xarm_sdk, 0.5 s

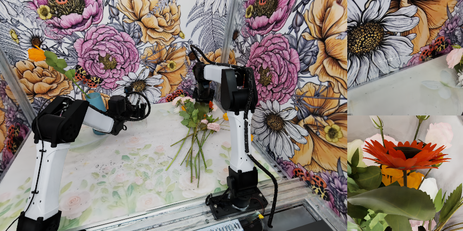R 482 -354 135, 38 -25 -89, -53 -85 1, 23. L 538 -5 151, 86 -49 -14, -49 -87 -1, 92. Camera -284 7 633, 80 -20 -57, -25 -97 0
right.set_servo_cartesian([482.4, -354.3, 135.4, 179.5, -26.8, -32.1])
right.set_gripper_position(213)
left.set_servo_cartesian([537.6, -5.3, 150.8, -177.0, -82.1, -32.4])
left.set_gripper_position(843)

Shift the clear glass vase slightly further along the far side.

right.set_gripper_position(223)
left.set_servo_cartesian([546.0, -8.4, 151.6, -177.0, -82.2, -32.4])
left.set_gripper_position(847)
